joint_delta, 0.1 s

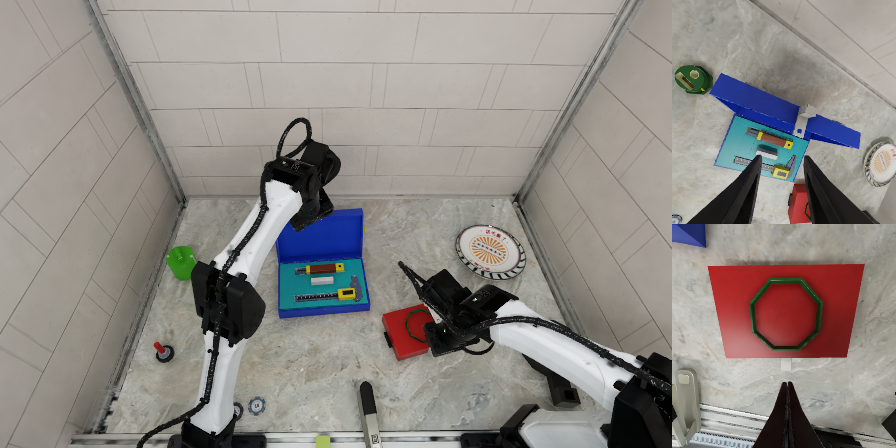R joints 35 75 50 -55 4 20, 204 -179 89, 17 4 -98, 26 -97 1, 0. L joints -24 125 137 -78 -10 -52, 463 119 227, 42 -1 -91, 44 -87 22, 43. Camera -122 66 886, 65 -1 -76, -1 -100 1

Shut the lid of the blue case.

L490527536530449618501
